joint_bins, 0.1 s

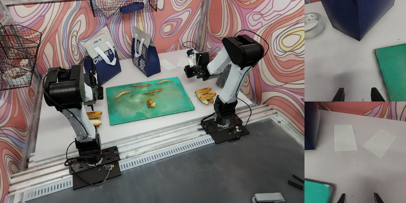R joints 0 85 24 36 0 -7, 386 -307 83, 90 -1 -44, 5 -99 11, 34. L joints -8 82 25 25 1 7, 369 248 71, 83 -14 -53, -22 -97 -9, 34. Camera -475 210 709, 70 -23 -67, -32 -95 -1

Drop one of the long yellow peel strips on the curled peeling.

127 124 131 115 123 120 92 124 128 133 117 130 132 93
